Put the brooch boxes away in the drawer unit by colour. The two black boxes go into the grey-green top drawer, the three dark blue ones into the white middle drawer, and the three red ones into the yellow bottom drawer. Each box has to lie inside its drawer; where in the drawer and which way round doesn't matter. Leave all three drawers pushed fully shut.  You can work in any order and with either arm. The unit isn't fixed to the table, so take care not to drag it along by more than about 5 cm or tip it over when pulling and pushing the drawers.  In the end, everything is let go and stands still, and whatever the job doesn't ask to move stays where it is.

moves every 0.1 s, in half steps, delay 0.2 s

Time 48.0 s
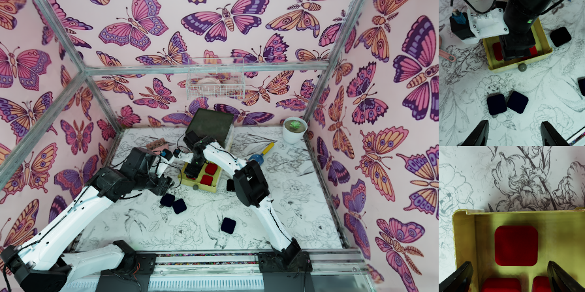C551 R462706376464593509531502595079 L447665341531582547583500444051

R520440447515506522500
R524458447512506519500
R530468444510506517500
R521466459510506515500
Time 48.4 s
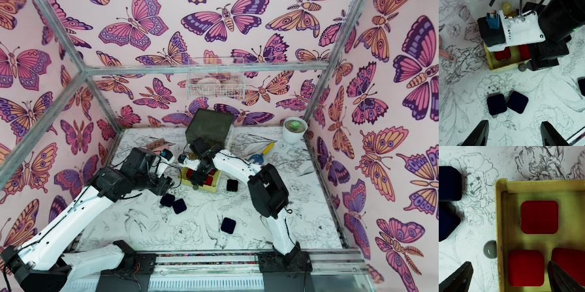C551 R468701363459590512531501595079 L447665341531582547583500444051

R520464460510506517500
R523466457510506517500
R536474442508506515500
R523470457508504513500
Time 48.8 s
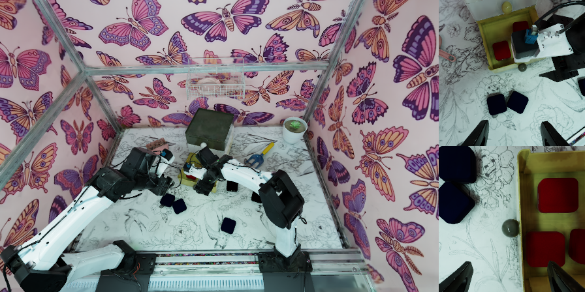C551 R475702354457589513532502595079 L447665341531582547583500444051

R521470459510504515500 L509510505504496498500
R525476457510504515500 L517522510507492495500
R540486441508506513500 L522532516511488493500
R527480459507506511500 L516534514507488495500
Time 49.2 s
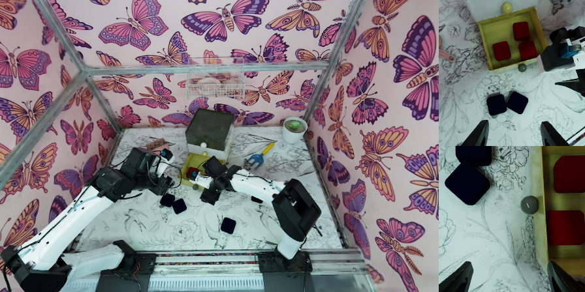C551 R481703344455588514533502595079 L447665342532582548583500445051

R526480465508506513500 L516544516509484495500
R530486462508506513500 L522558518511482493500
R544496447507506511500 L526578515509480493500
R530488460507506511500 L518558518509480495500
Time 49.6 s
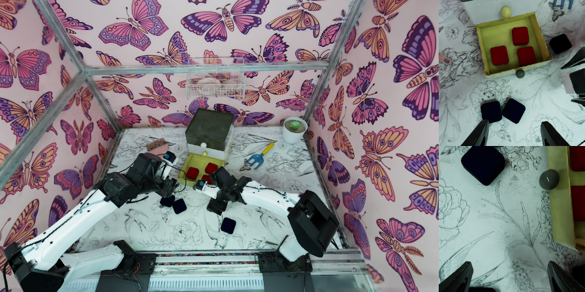C551 R487705334453587515533502594079 L451671342532579552586499448051

R528488467507506511500 L521554526511478493500
R531492468507506511500 L526560529513478492500
R545504455507506509500 L529586525511478495500
R533498468505506507500 L518570520508482497500
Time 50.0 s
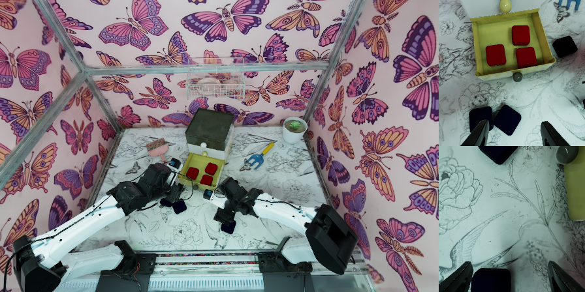C551 R494707326451586515533502594079 L455680343531576557589498454051

R524496479507506509500 L521560528511480493500
R522498483507506509500 L526558537515480490500
R531506474507506509500 L533578539513478492500
R520498484507506507500 L521564526509484495500
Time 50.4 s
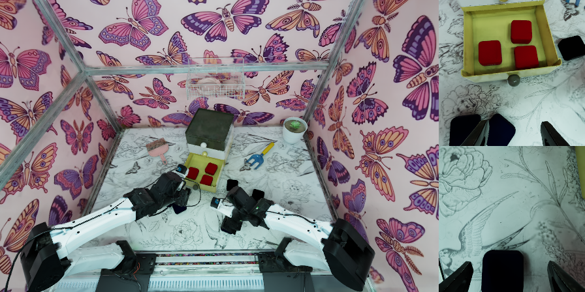C551 R500709319449584516534502594079 L459691345529574561592497460051

R508500497507506507500 L520556532511486495500
R502508504505506506500 L521552540513486492500
R504514504505506506500 L523562540512488497500
R504510504504506504500 L513572545508488499500
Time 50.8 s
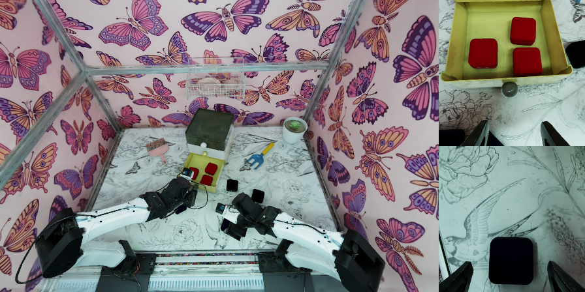C551 R504712314447583517534502594079 L464701349527572564594496465051

R501500508504504504500 L508562551508490501500
R497492510506504503500 L507540562516492496500
R497490510506504503500 L506522568524494495500
R499490510504504504500 L513494579535494490500
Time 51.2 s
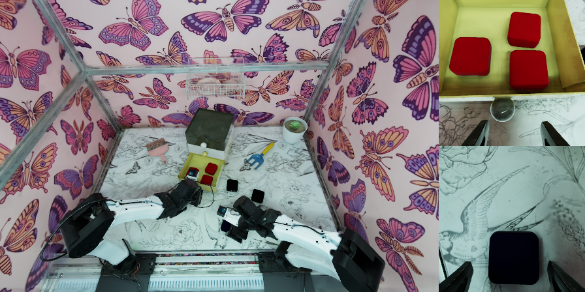C551 R505715313448584516534503594079 L468712355525571566595497468051

R499492510504504504500 L518480585543496489500
R499490510504504504500 L518476590549496486500
R499492508504504504500 L519470594553496486500
R499492508504504504500 L519470596555496486500
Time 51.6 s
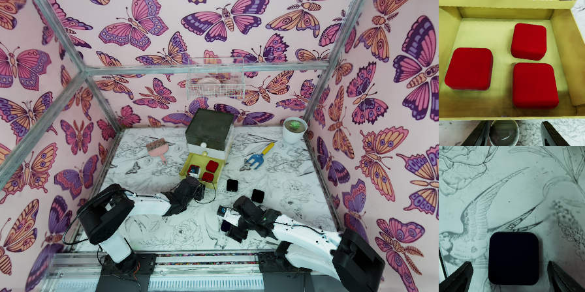C551 R505715313447583516534503594079 L470714365526561575595497470051

R499492508504504502500 L517468597555496486500
R501494506 L517474597551496488500
R500498504 L512482591547496491500
R500498504 L512492585536498494500
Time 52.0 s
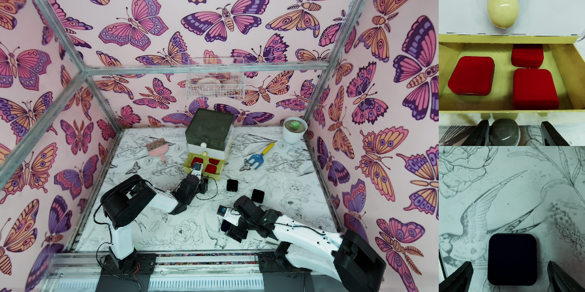C551 R505714314447583518535502594079 L475715379529541587595498469051

L507502580524498499500
L506502570514498500500
L507506562506500503500
L503506546504500502500
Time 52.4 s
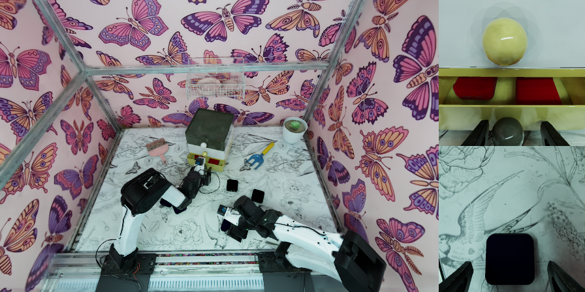C551 R505714314447583519536501593079 L477715391528529591596499471051

L502512536
L496522519
L493526509497500506500
L491526505497500506500
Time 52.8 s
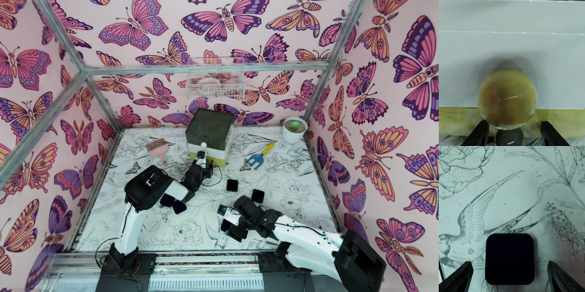C551 R505714314447583519536501593079 L479712398528524593596498472051

L490526503497500506500
L490526503496500504500
L490526503496500504500
L488526479495500507500
L485522453493500507500
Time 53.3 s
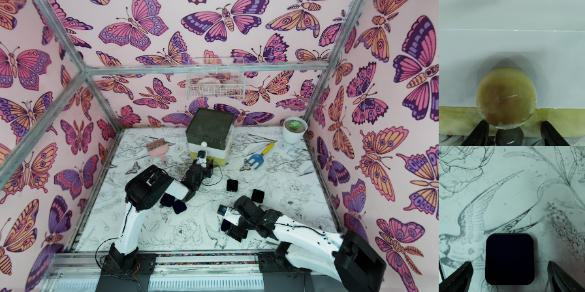C551 R505714314447583519536501593079 L479713399528525593596499471051

L480500430483500510500
L477474420475502513500
L487416443481500508500
L494388466488500501500
